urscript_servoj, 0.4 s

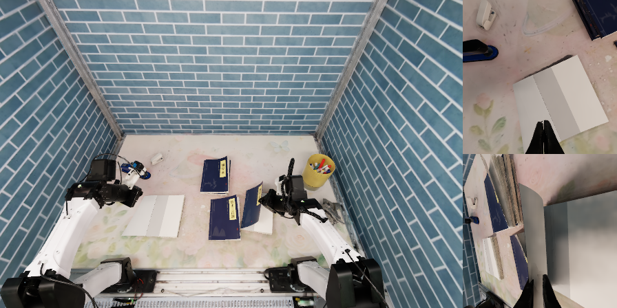R joints 7 63 35 -26 -28 37, 263 -193 112, 45 53 -72, -19 -73 -66, 10. L joints 5 63 55 -54 15 26, 265 280 173, 47 -22 -85, -43 -90 0, 0. Camera -134 -58 887, 64 -1 -77, -1 -100 1
servoj([0.1147, 1.0995, 0.6131, -0.4607, -0.4957, 0.6474]) # right
rq_move(228) # right
servoj([0.0787, 1.1033, 0.9628, -0.9408, 0.2607, 0.4487]) # left
rq_move(255) # left

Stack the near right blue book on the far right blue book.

servoj([0.0694, 1.1229, 0.5795, -0.4420, -0.5369, 0.5839]) # right
rq_move(255) # right
